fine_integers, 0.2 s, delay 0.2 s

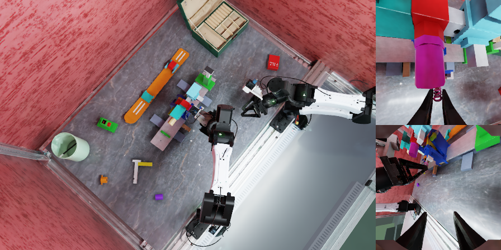R 160 -138 137, 45 73 -51, 24 -65 -72, 47. L 269 -9 137, 56 -21 -80, 3 -96 27, 14. Camera 149 255 1323, 13 -16 -98, -77 -64 0
15961,-13764,13682,-21746,-242,-6661,4693,26915,-939,13721,27604,1566,8353,1406

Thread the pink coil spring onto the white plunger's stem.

15965,-13758,13690,-21726,-249,-6681,4709,27916,-951,13789,27573,1542,8353,0
